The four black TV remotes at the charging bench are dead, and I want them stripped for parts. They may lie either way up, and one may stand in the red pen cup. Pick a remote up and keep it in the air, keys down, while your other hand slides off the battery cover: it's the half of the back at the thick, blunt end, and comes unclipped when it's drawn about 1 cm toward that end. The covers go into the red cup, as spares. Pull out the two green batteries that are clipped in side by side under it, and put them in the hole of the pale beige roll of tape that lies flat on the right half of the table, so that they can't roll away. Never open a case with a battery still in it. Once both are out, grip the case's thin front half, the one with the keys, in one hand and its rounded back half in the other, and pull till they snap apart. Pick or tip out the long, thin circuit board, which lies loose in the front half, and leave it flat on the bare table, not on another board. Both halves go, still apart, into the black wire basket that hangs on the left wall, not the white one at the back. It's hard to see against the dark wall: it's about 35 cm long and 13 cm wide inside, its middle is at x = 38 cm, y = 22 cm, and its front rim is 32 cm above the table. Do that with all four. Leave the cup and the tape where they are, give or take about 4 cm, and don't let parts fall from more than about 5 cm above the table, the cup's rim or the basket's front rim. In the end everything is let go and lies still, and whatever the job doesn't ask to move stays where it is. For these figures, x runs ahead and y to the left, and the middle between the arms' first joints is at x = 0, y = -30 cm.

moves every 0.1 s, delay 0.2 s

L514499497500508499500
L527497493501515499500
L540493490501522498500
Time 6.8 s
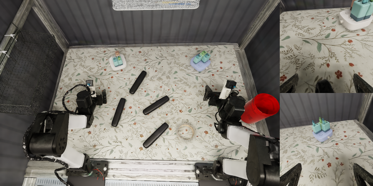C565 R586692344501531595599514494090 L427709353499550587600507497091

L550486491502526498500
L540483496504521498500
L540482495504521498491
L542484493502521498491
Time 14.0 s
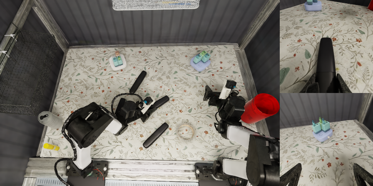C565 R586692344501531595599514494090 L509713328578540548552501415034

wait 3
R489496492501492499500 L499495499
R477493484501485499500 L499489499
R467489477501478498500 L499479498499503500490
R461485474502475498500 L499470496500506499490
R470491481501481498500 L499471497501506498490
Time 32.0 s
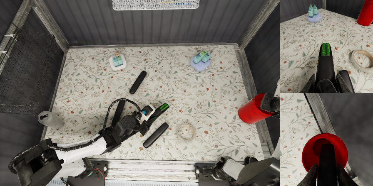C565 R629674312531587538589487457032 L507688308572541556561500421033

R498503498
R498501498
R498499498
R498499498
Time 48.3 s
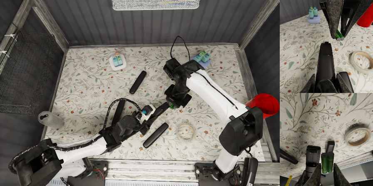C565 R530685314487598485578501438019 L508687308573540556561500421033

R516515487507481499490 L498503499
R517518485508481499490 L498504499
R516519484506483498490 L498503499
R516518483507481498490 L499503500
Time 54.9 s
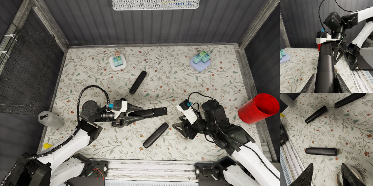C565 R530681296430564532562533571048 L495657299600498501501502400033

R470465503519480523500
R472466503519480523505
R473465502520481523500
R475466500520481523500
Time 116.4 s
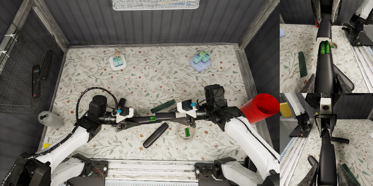C565 R524670300405531500501501600032 L491680299596528500500499400034

R514492503492518493490 L511506515502479503490
R522497507489524491490 L514504520502474503490
R527500511487526490490 L515500526502471503490
R534503512486528490490 L516497532503469503490
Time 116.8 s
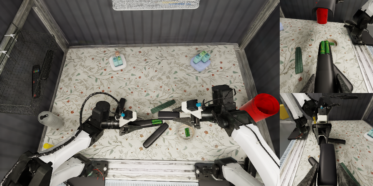C565 R526663298406532509510501600032 L494686296595532505507496400034

R539504512485528489490 L516495535503467502490
R544502512486527489490 L516495536502466502490
R546498512488526490490 L516495537502466502490
R533497509491518492490 L510489536504472500490
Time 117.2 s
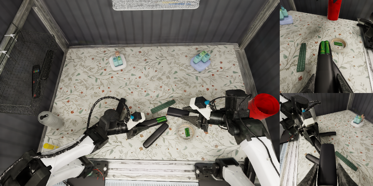C565 R538662301415542531538511592032 L501690297588540525529496404034

R533498506492516492490 L510483537505472498490
R537497506493516491490 L511482535506472498490
R535496507495515492490 L511483531505475498490
R538496506495515491490 L508482525506482497490
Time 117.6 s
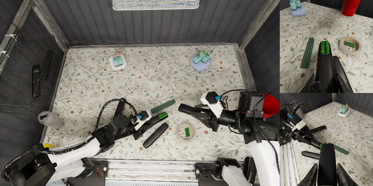C565 R548661302423548541554516582032 L504692301580546539546497411034

R539498505493515491490 L501482524506485496490
R538498506493514492490 L500484520505489496490
R540498506493514492490 L501484518505491496490
R541499505493514492490 L503484516505493496490
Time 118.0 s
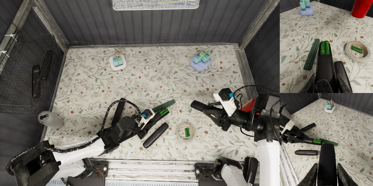C565 R561659305436555553571516568032 L506692303574547549556499417034

R540498505494514492490 L503484516505493496490
R541497505494514491490 L503485514505494496490
R543498504493514491490 L503487510504496496490
R541498504493513491490 L502491506503498497490
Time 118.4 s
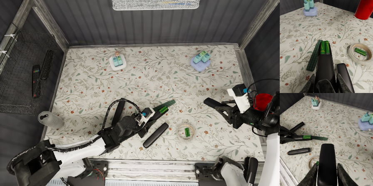C565 R572659306445560558580517557032 L506691306572546552559499419034

R543498505492514491490 L501495502
R544498505492515491490
R542498504493515492490
R544499504492516492490
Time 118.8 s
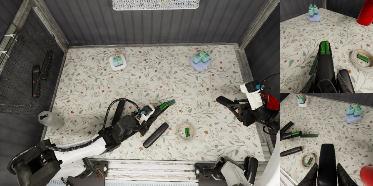C565 R584658308458567562589516544032 L507688308572541556561500421033

R546499505491518492490
R541499505492516493490
R544499505492519492490
R548498506492521491490
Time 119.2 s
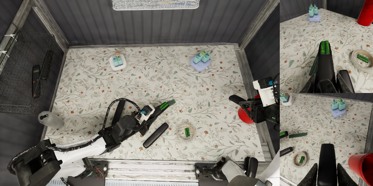C565 R597657309472573562595513527032 L507688308572541556561500421033

R543496506494518492490
R546497507494520491490
R548498507493522490490
R551497508492525489490
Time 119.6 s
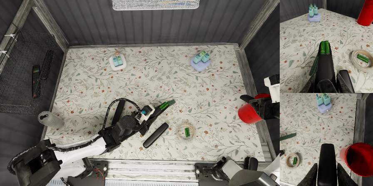C565 R606658310484578561599510513032 L507688308572541556561500421033

R553497508492527488490
R548497507492528488490
R544497505492529487490
R537496505493527487490
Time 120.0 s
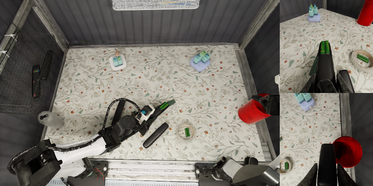C565 R617659310500584555600505492032 L507688308572541556561500421033

R533496504494526488490
R528495503496522489490
R524494503497520490490
R521492504499516491490
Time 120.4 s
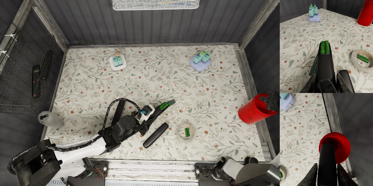C565 R623661311516588545596496472032 L507688308572541556561500421033

R518492504500512492490
R517501505501509492490
R516509505501507493490
R513518505501505494490
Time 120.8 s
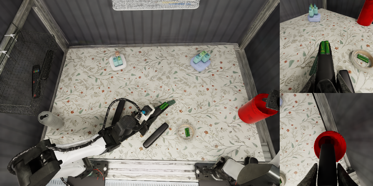C565 R625662310524589540592492462032 L507688308572541556561500421033

R512518504501504494490
R512511505503504493490
R512504506504504492490
R512501506504503493490
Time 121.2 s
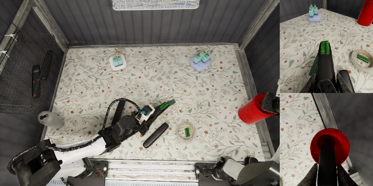C565 R625670310524590537591492460032 L507688308572541556561500421033

R512500506503503493490
R511501505503503494490
R511502504502503494490
R510501504502503494490
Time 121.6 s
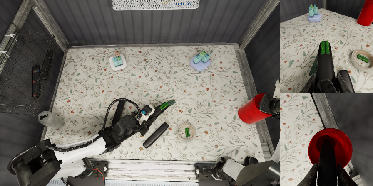C565 R626673311525589538591491459032 L507688308572541556561500421033

R511499504502503494490
R510498504503503494490
R510496503502503494490
R510495503502503494490
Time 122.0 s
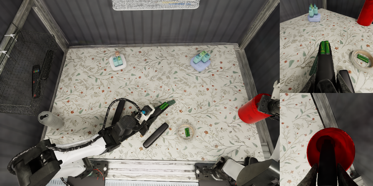C565 R626675311525589538591491459032 L507688308572541556561500421033

R510493503502503494490
R510493503502503494490
R509493502502503494490
R509494502502503494490
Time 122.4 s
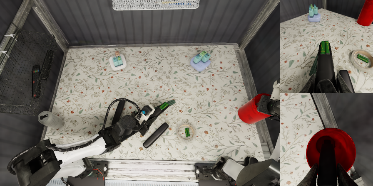C565 R626676311526589538591491459032 L507688308572541556561500421033

R508494502501503495490
R506496501501502497490
R503498501
R502498501
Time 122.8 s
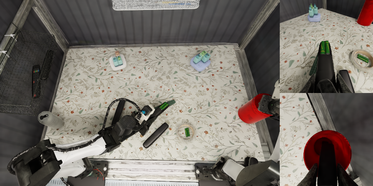C565 R628675311530587539590488458032 L507688308572541556561500421033

hold
hold
hold
R500499500500500500519
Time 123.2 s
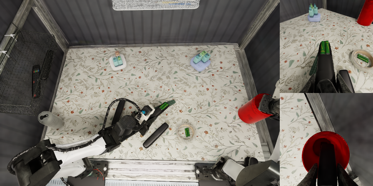C565 R629675312531587539589487457032 L507688308572541556561500421033

R500499500500500500519
R496489495500500500517
R492478490
R488477489498502502500
R484479490496504505500
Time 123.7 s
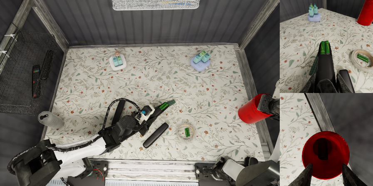C565 R628674311531587539589487457049 L507688308572541556561500421033

R471492492493506508500
R460502492490508510500
R456508492489509511500
R457508491489510510500
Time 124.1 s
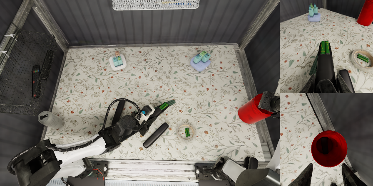C565 R623667311530587538589489455049 L507688308572541556561500421033

R459508491490511509500
R460509492490511507500
R460509492491511507500
R461509493491511506500
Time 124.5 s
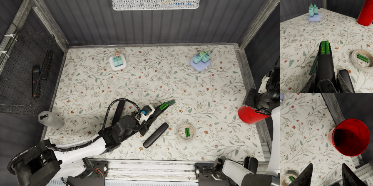C565 R607668312523592531588494452049 L507688308572541556561500421033

R462508494492511505500
R462509495492510504494
R462509495492510504494
R464508495492510504500
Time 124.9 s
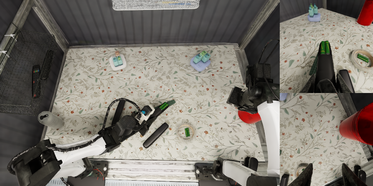C565 R593670313518595526586497448048 L507688308572541556561500421033

R463508496492510503500
R463508496492510503500
R464509495492509502500
R464509495492509502495
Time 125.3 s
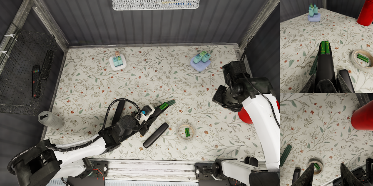C565 R578672315514597521583500445044 L507688308572541556561500421033

R463509495492509502495
R463509496492509502500
R462510496491509503500
R461511495491508503500
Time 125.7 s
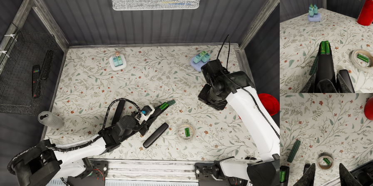C565 R565674316511598517580501441039 L507688308572541556561500421033

R462511494491508503500
R461511493491507503495
R461511494490508503495
R462511494490507503500
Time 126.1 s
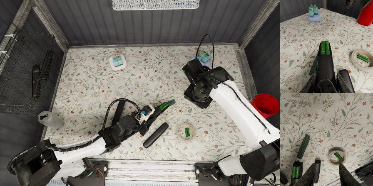C565 R551676319507599514577503437038 L507688308572541556561500421033

R462512493489508503500
R462513491489508503500
R462512491489507503500
R463514491488508504500
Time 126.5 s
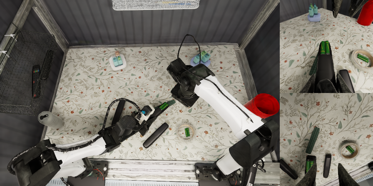C565 R537679321502600509573505432035 L507688308572541556561500421033

R467513490488508504500
R476512490488507503500
R482511488489506502500
R485510488489506502500
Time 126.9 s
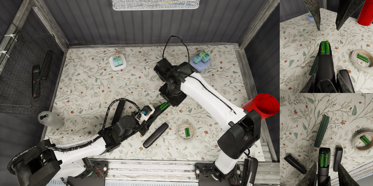C565 R524681322496600504569506428035 L507688308572541556561500421033

R490509488490505502500
R494509489491504501500
R498512490492502500500
R499516490493501498500
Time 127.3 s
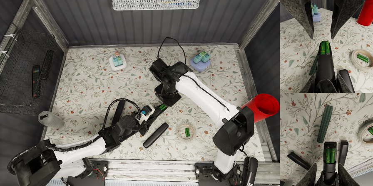C565 R518683321491600499564506423035 L507688308572541556561500421033

R501519490493500497500
R503520489493500496500
R504519489493499496500
R504518489493499496500
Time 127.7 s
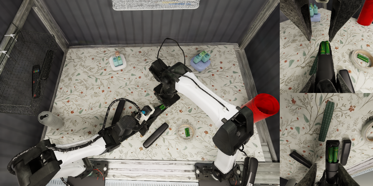C565 R517684321488599499562507422035 L507688308572541556561500421033

R504517489493499496500
R504517489493499496500
R504519488493499496500
R504520488493499496500
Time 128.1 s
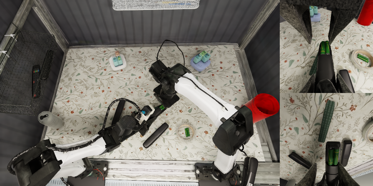C565 R516685321488599499562507422035 L507688308572541556561500421033

R504518488493499495500
R504514489494499496500
R504513489494499496500
R505513489494499495500
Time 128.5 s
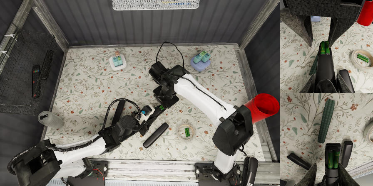C565 R516687321488599499562507422035 L507688308572541556561500421033

R506512489493499495500
R506512489493499495500
R507511489494499495500
R506507491495499496500
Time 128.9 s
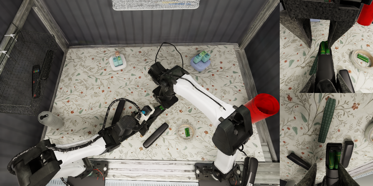C565 R516688320488599498562506422035 L507688308572541556561500421033

R504503493497499498500
R502500497
hold
hold
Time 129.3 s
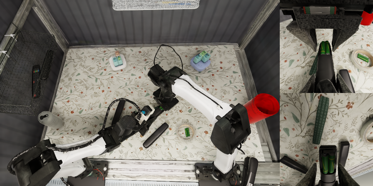C565 R517690318491599494563501422035 L507688308572542556561500421033

hold
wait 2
R500501501499499501500
R500502501498499503500
R500502501
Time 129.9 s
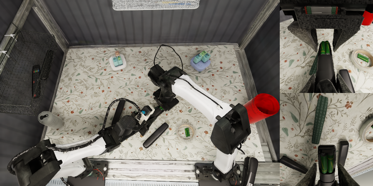C565 R517690318491599493563500422035 L507688308572542556561500421033

R500502501
R500501503
R501501503
R501501503
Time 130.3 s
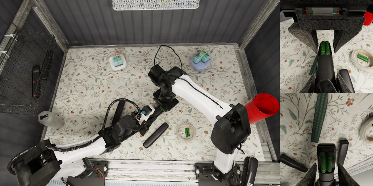C565 R517691317489599491564500423035 L507688308572542556561500421033

R500501503
R499501502
hold
hold
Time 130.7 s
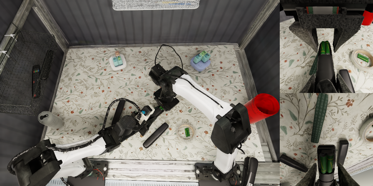C565 R517691317489599491564500423035 L507688308572542556561500421033

R500500501501500500465
R500500500501500500465
R500500500501500500481
R500500500501500499481
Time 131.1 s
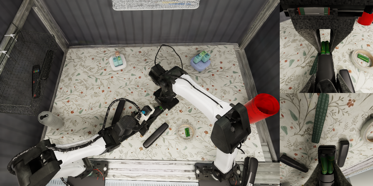C565 R517691318489599491564500423020 L507688308572542556561500421033

R500499500501500499481
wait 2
R502499501
R502499501
R501499501
hold
R501499501
R501499501
R502499501
R501499501
R501499501
R501499501
R501499501
R501497501499500501490
R501495501497500503490
R501493501496500504490
